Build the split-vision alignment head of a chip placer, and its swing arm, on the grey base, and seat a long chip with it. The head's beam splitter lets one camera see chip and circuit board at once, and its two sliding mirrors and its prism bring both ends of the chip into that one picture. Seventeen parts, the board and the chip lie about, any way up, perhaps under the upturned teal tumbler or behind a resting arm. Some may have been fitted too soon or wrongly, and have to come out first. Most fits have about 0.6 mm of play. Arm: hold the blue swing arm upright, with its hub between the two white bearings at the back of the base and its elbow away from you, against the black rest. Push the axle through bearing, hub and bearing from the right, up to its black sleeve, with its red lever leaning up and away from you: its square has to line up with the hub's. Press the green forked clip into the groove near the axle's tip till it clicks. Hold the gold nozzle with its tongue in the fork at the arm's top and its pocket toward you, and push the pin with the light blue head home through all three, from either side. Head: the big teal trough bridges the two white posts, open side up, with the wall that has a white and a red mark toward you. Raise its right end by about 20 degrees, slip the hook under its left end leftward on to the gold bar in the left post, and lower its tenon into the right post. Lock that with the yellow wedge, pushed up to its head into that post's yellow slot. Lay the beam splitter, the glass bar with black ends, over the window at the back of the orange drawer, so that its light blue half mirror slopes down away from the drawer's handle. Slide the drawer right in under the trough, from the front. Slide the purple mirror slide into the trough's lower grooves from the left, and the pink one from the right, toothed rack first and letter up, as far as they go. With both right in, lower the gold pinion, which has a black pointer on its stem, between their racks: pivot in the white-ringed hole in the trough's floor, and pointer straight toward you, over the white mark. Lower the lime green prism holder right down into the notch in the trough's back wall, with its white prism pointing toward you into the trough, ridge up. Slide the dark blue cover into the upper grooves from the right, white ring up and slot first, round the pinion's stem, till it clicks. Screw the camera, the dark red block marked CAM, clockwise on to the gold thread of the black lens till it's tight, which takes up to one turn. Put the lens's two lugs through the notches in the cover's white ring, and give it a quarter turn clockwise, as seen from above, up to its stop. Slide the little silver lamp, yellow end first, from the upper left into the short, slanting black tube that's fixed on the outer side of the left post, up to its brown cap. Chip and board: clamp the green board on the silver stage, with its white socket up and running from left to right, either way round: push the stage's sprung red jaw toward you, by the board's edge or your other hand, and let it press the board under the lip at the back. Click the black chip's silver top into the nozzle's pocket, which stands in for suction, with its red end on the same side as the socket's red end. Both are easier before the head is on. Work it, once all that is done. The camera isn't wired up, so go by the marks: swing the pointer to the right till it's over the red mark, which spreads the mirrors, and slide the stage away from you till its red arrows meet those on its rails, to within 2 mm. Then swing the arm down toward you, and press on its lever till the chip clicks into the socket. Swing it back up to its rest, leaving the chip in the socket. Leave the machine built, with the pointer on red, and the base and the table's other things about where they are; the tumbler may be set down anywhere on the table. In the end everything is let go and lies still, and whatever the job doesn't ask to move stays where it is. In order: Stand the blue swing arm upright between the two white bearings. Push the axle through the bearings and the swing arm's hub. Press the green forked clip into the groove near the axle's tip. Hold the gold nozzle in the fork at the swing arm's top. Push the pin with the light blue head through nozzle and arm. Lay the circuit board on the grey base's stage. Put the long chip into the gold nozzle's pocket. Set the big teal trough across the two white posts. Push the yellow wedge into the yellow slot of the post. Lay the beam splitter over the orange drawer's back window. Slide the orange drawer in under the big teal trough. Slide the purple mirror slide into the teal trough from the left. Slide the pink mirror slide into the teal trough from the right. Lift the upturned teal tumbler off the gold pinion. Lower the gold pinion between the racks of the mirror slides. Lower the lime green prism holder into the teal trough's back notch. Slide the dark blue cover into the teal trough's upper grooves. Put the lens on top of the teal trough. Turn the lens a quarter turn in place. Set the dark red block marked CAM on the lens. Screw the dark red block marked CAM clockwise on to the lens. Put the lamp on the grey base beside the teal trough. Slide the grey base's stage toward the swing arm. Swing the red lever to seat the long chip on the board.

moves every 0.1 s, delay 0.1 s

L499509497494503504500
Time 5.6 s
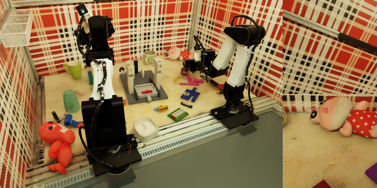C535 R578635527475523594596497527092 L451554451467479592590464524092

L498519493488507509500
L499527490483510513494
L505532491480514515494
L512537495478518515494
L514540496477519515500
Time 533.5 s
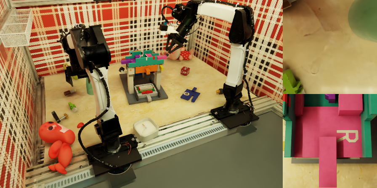C535 R536602491445583486475500597034 L422634460489597523593502537077

L483499463507487501495
L484500464507488501492
L484501464507488501492
L485501463506488501492
L485500464506489502492
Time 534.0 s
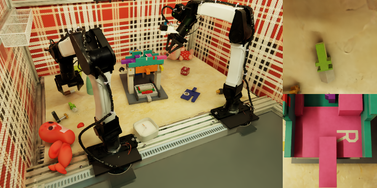C535 R536602491445583486475500597034 L415635444484595525585501553066

L485501464506490502492
L486502464506490502492
L487502466506491502492
L492501477505494502492
L494500483505496502492
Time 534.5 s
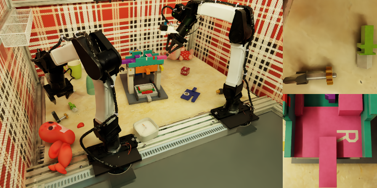C535 R536602491445583486475500597034 L407637427478594525573499568051

L495500486504497502493
L495501484504496501500
L496501485504497501500
L497500488504498502500
L499500491503498502500
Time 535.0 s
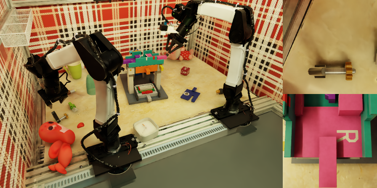C535 R536602491445583486475500597034 L404637421477594526570497572044

L499500492503499502500
L499500493503499502500
L499500491503498501500
L500500493503498501500
L501499496503499502500
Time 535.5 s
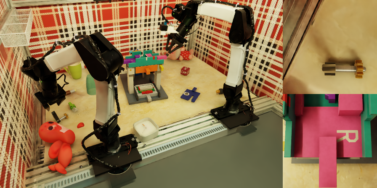C535 R536602491445583486475500597034 L403637418476594526568497573044

L502500498503500502500
L503500500503500502500
L502499500503500501500
L502499500
L502499500
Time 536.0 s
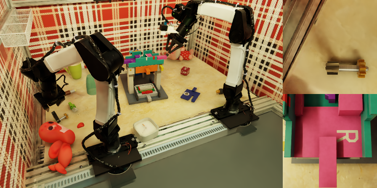C535 R536602491445583486475500597034 L402637417476593526567497574044

L502499500
hold
hold
hold
hold
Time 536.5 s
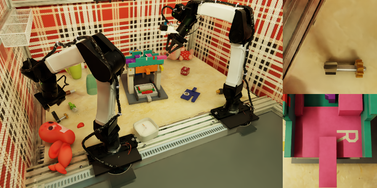C535 R536602491445583486475500597034 L403637417475593528567496574044

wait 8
L498506503
L497513505501500499500
L495519508
L494524509
L494519509
L493516508
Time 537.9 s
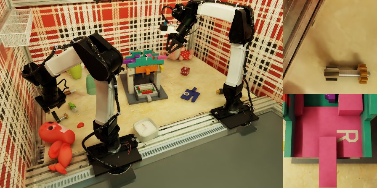C535 R536602491445583486475500597034 L402642418476593528567495574044

L493513509
L494514509
L497514508
L497512507
L497512506
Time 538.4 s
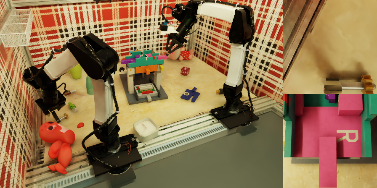C535 R536602491445583486475500597034 L400646420475592529568495573044

L497513506
L497514506
L498512506
L499509505
L500507504
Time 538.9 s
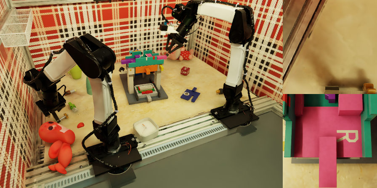C535 R536602491445583486475500597034 L399649421475592530568495573044

L500506503
L500506502
L501506502
L501506502
L501505502
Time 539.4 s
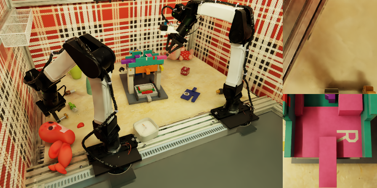C535 R536602491445583486475500597034 L399649421475592530568495573044

L500503500
hold
hold
hold
L499500500500500500460
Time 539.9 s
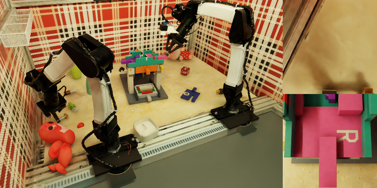C535 R536602491445583486475500597034 L399650422476592529567494574044

L500500500500500500460
L500500500500500500477
L500499500500500500486
L500499500500500500486
L500500500500500500486
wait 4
R495498497499497505500 L502486505
R490496495499493510500 L504472509
